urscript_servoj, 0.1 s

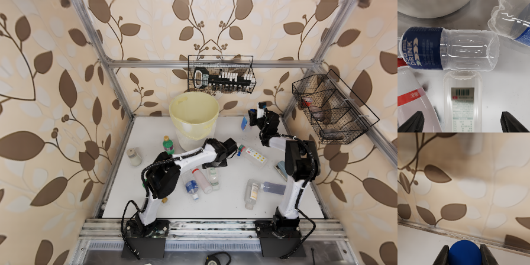R joints 0 117 71 39 -15 -2, 587 -258 202, 96 26 -11, 26 -97 0, 29. L joints -53 117 96 -60 -17 -59, 296 -11 99, 32 6 -94, 13 -99 -1, 79. Camera -132 56 891, 63 1 -78, 0 -100 -1
servoj([0.0031, 2.0421, 1.2420, 0.6883, -0.2600, -0.0329]) # right
rq_move(175) # right
servoj([-0.9270, 2.0446, 1.6782, -1.0480, -0.3012, -1.0351]) # left
rq_move(39) # left

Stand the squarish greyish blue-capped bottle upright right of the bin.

servoj([0.0027, 2.0597, 1.2332, 0.7297, -0.2610, -0.0329]) # right
rq_move(205) # right
servoj([-0.9202, 2.0658, 1.6522, -0.9719, -0.2993, -1.0302]) # left
rq_move(40) # left
